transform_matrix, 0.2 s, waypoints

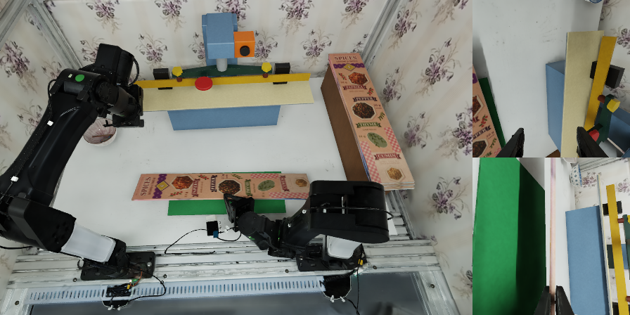R 174 -11 74, 78 54 -31, 40 -4 92, 4. L 349 220 276, 51 -1 -86, 86 0 51, 48. Camera -145 -25 840, 52 -2 -86, -4 -100 0
right matrix: -0.480 0.395 0.783 0.174 0.842 -0.044 0.538 -0.011 0.247 0.918 -0.312 0.074; gripper: 0.004
left matrix: 0.003 0.863 0.506 0.349 1.000 0.004 -0.013 0.220 -0.013 0.506 -0.863 0.276; gripper: 0.048

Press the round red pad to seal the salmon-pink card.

right matrix: -0.492 0.400 0.773 0.174 0.836 -0.030 0.548 -0.015 0.242 0.916 -0.320 0.061; gripper: 0.000
left gripper: 0.049
